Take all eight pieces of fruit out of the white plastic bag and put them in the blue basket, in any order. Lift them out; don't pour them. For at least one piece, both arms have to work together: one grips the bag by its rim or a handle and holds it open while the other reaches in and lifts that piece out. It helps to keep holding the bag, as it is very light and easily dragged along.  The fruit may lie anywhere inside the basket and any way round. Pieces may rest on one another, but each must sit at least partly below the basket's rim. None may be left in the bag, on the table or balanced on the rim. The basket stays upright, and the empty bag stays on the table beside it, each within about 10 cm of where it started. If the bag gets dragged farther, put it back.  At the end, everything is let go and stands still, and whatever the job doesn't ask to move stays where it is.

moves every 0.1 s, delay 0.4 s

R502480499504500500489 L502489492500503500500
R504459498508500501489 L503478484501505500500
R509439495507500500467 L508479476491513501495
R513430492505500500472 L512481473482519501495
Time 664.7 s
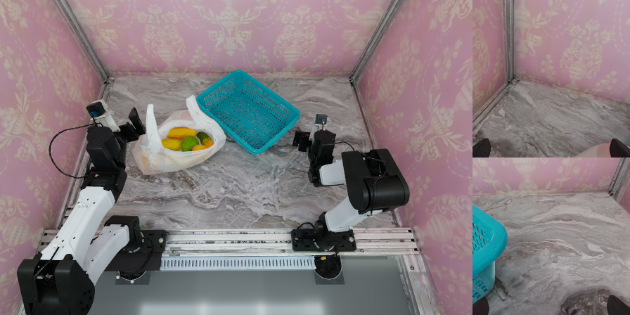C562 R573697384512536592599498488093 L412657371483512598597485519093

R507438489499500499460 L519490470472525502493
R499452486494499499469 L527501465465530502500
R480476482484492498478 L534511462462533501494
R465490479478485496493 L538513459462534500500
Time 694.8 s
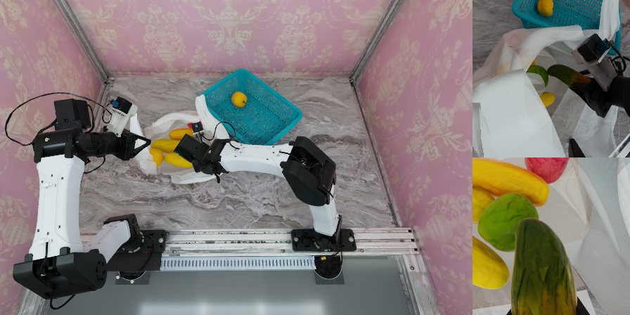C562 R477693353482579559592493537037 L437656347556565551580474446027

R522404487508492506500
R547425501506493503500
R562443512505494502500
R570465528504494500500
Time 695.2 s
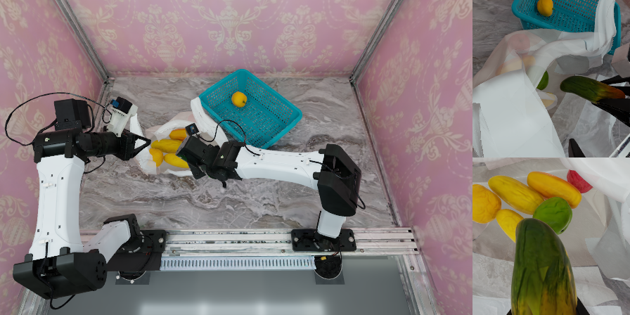C562 R474676344467577555587501550037 L437656347556565551580474446027

R568483533503492498500
R554490539505490496500
R544491543507488496500
R532490552511486496500
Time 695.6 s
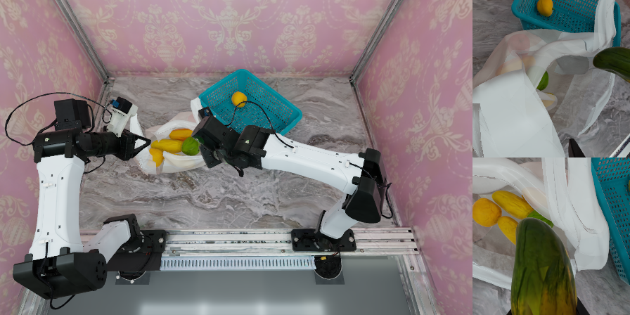C562 R492663349469578555588502548037 L437656347556565551580474445027

R525492560514485496500
R519496569516486494500
R519498574517487492500
R517501573517487492500
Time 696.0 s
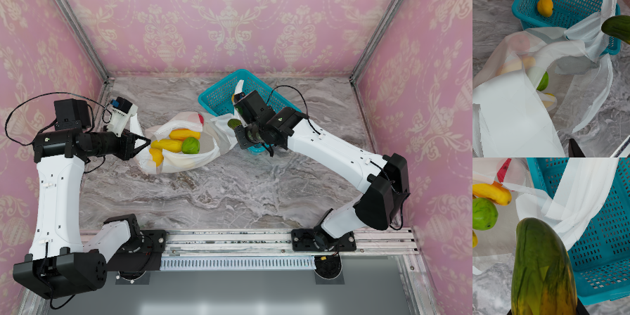C562 R512669363476583551589499545037 L437656347556565551580475445027

R512495572520487493500
R504496564522487495500
R499500558522487496500
R495511549521488497500
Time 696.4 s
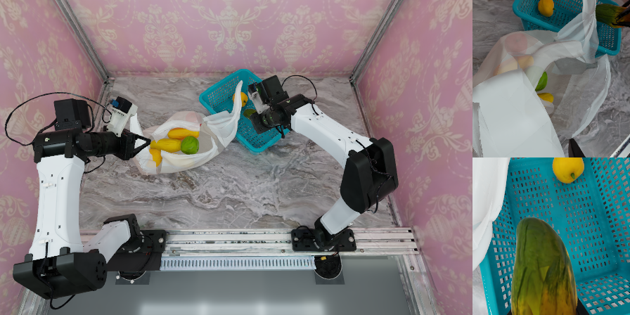C562 R525681382482586549588492546036 L437656347556565551580474446027

R494521542520489496500
R493521534518490497500
R491512531518491498500
R488494530519492500500
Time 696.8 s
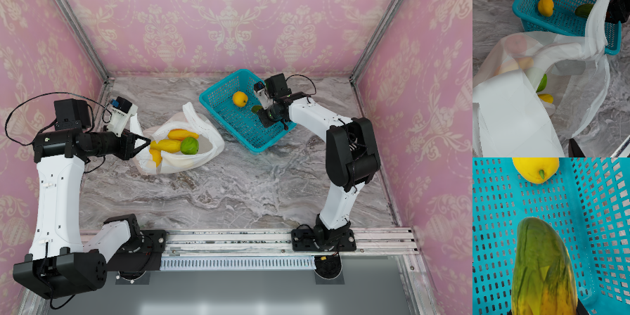C562 R532697399486585551586484549036 L437656347556565551580475445027

R488488526518493500505
R490489518514493499500
R491490513511493498500
R492490509509493497524
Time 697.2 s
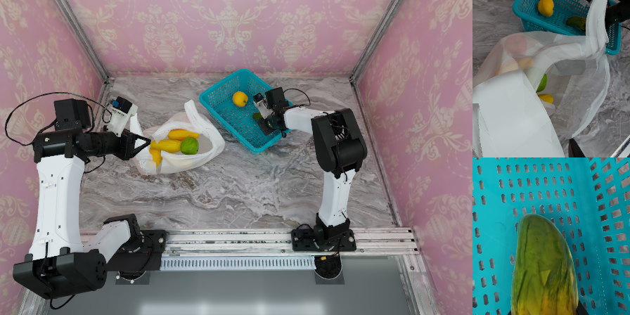C562 R534712404487583554584481551036 L437656347556565551580475445027

R493489507507494497524
R493488505507494497515
R500500500500500500500
R500500500500500500500
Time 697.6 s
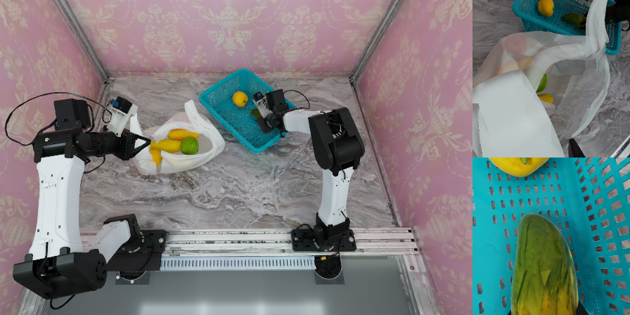C562 R533713407485579559584479550044 L437656347556565551580475445027

hold
R499499500501498498500
R498498499501497496500
R498498499502496495500
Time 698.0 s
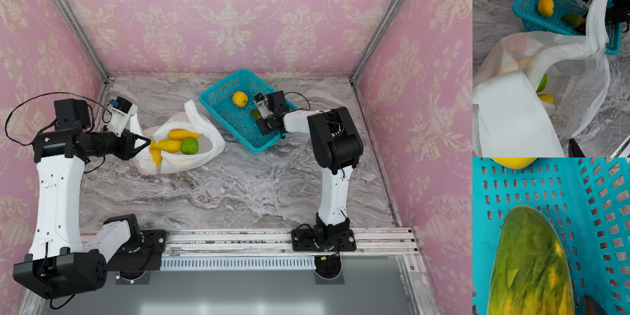C562 R534715407484580558586483548058 L437656347556565551580475445027

R499498499502496495500
R500498500502497495500
R501498500501498496500
R502499500501499497500
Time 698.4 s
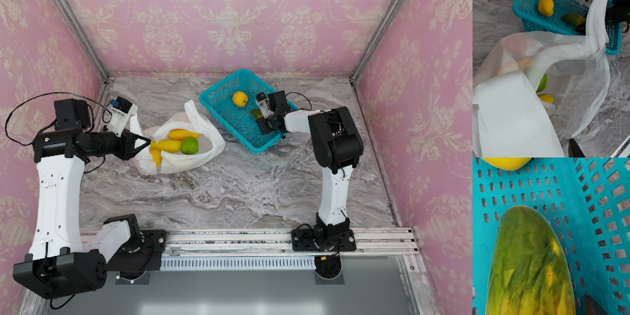C562 R534716407483580557587485547059 L437656347556565551580475445027

R502499499
R502499499
R502499499
R502499499
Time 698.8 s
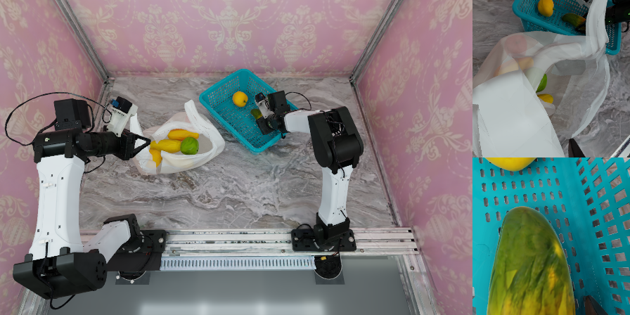C562 R534715407483580558586483549059 L437656347556565551580475445027

R502499499
R501485501502501500500
R500471503504501501500
R499455503504501501500
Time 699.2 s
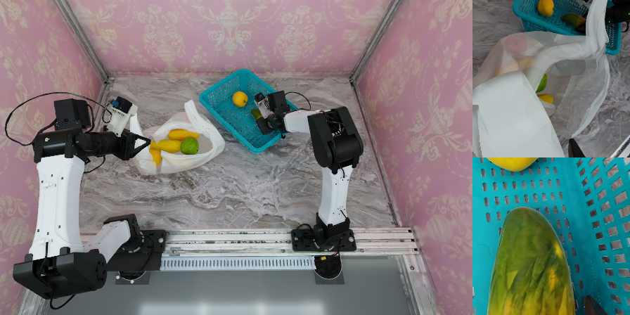C562 R534715407484580558585481549059 L437656347556565551580475445027

R496439504505501502500
R490420502507499504500
R483403502511497507500
R477395497512495508500
R475396492512495508500
R477414490509495507500
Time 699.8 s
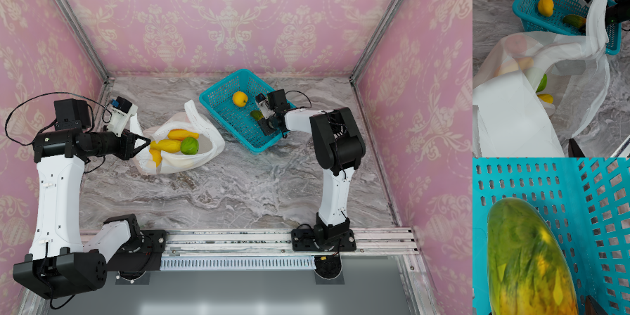C562 R537712404490583554585479549059 L437656347556565551580475445027

R480431489506495507500
R484448493504496506500
R487456496504497506500
R487459500506498507500
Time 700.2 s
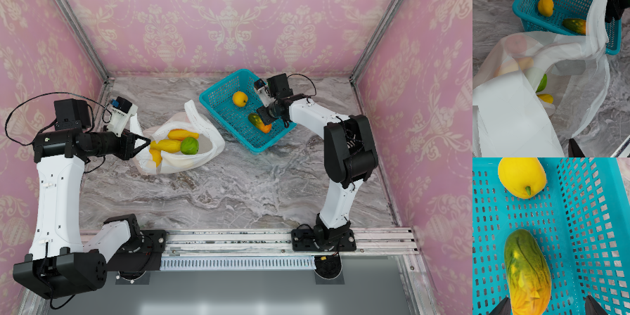C562 R533691402487580558583477550059 L437656347556565551580475445027

R487461503508498508500
R488461505509499509500
R487460507510499509500
R487460508511499509500
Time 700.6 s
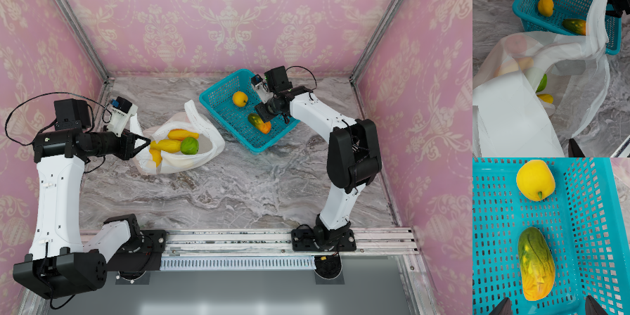C562 R531685398487583554582478554059 L437656347556565551580475445027

R487459509511498509500
R488461509510499509500
R490469508509499508500
R493483505505500506500
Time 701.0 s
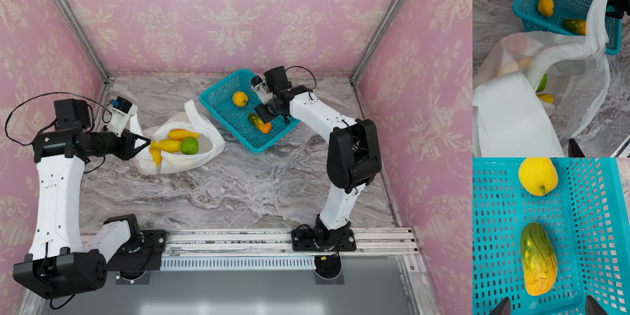C562 R531685398487584553581478554059 L437656347556565551580475445027

R496498502501500503500
R498505500
R499506500
R500507500
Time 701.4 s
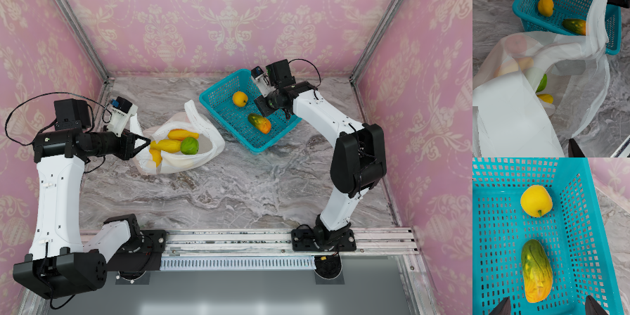C562 R529674400481577561582478552059 L437656347556565551580475445027

R500506500
R500506500
R501506500
R501506500
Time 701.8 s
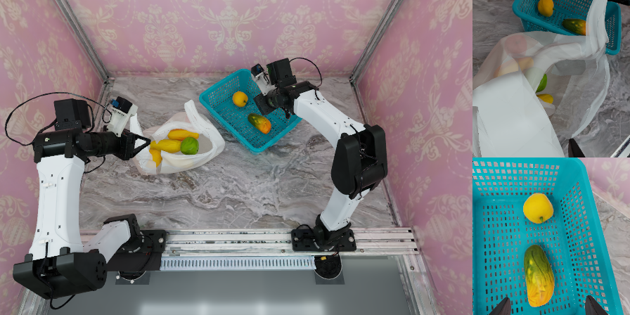C562 R528674400480576561583480552059 L437656347556565551580475445027

R501506500
R501504500
R501503500
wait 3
R497485490503500502500
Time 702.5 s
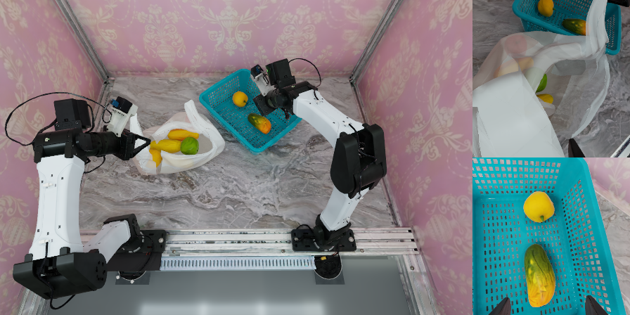C562 R528675400480577561583480553059 L437656347556565551580475445027

R493468481506500504500
R482463460504500507495
R473458445503501509495
R469465433499502509490
R469476428495504508490
R470490429491506506490
R472499431489507504490
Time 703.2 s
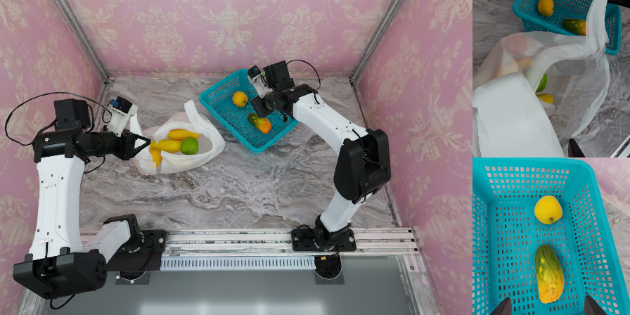C562 R521668391475574563582482554054 L437656347556565551580475445027

R471499439490508504490
R471495447491509504490
R464491462495509504490
R456489476498509503490
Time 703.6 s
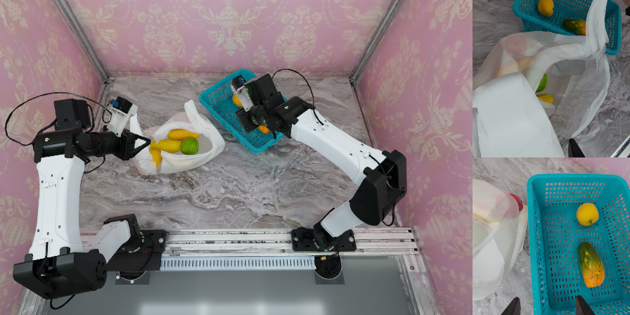C562 R505661369466574558581492557040 L437656347556565551580475445027

R448498491500508500493
R446506499500508498500
R453515504500507498500
R461520505501506499500
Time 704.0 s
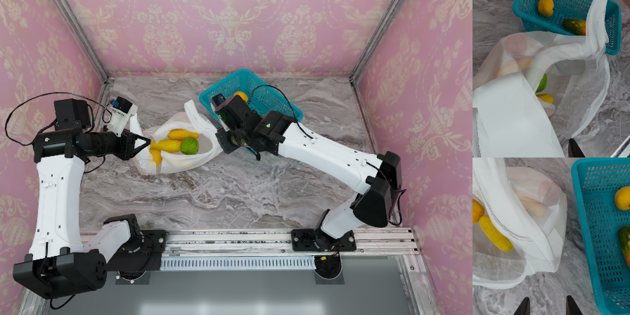C562 R492660354464576553582499557027 L437656347556565551580475445027

R475528503502505500500
R480531501504505501500
R489534495506504504500
R497539489507503504500
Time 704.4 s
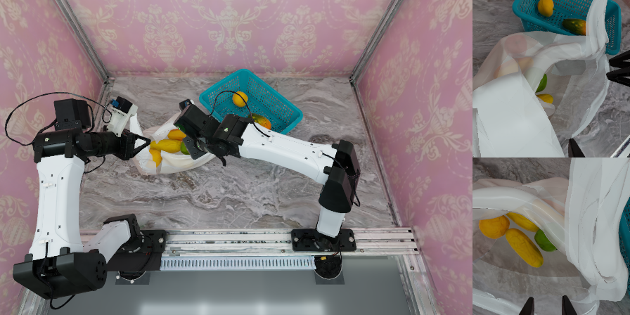C562 R472665352466578553584499555022 L437656347556565551580475445027

R501543491507503504538
R499534498507503506538
R493522516506505511540
R491519528504507513521
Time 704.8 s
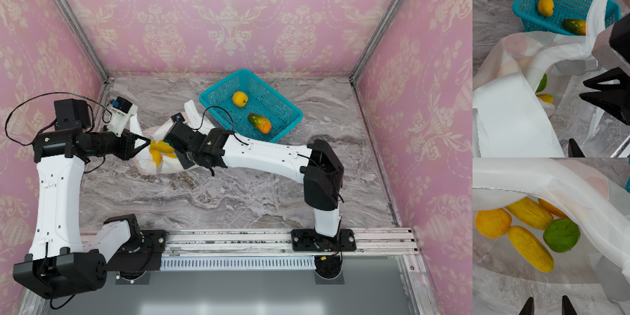C562 R467682348469579554584497554022 L437656347556565551580475445027

R489516543501508515514
R490516554499510516500
R491511552498509516500
R489506544498507515500
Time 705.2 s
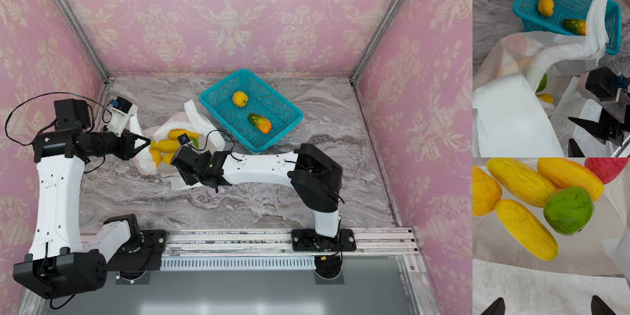C562 R466695347466576556585499553079 L437656347556565551580475445027

R486497530499504513500
R485491522500502512500
R488490512500500508500
R492491508500500505500
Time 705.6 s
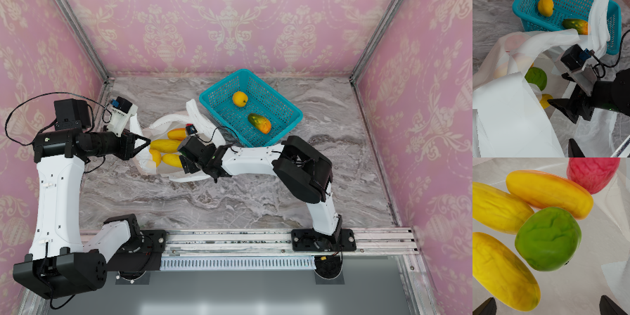C562 R467703362465574558590508543082 L437656347556565551580475445027

R494493505500500503500
R496494506
R498495506
R498496506
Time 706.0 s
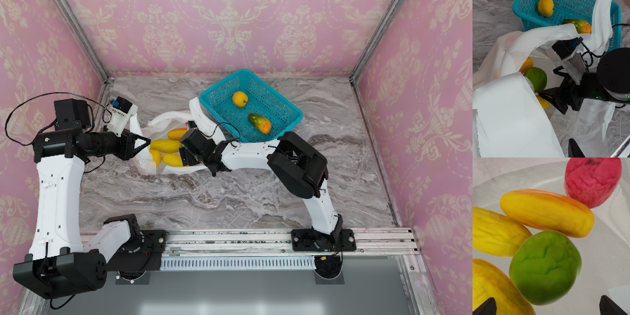C562 R464703367460571557589517542082 L437656347556565551580475445027

R499496505
R500498503
hold
hold
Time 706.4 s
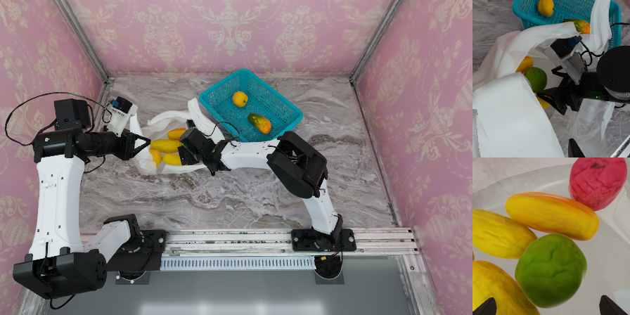C562 R463702367459571557589518542082 L437656347556565551580475445027

hold
R498504503
R496508506
R492516513
